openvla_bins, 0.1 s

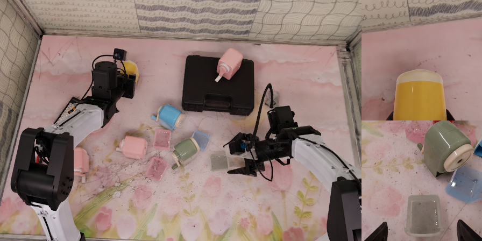R 146 114 858, -79 28 55, -9 -93 35, 75. L -179 -148 960, 17 -50 85, 98 21 -7, 47. Camera 911, 0 -35 -94

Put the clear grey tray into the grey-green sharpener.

127 130 137 128 128 128 206 128 129 130 128 128 128 2
